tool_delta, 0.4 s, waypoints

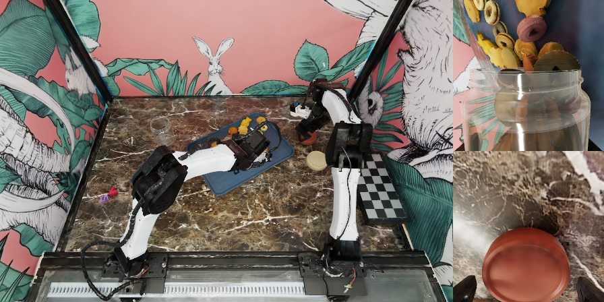R 328 837 641, -4 100 3, 76 1 65, 93. L 26 787 533, -9 68 72, -16 71 -69, 82. Camera 871, -1 83 55, 100 2 0

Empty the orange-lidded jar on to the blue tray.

R495501485500495501501 L432525472498482514459
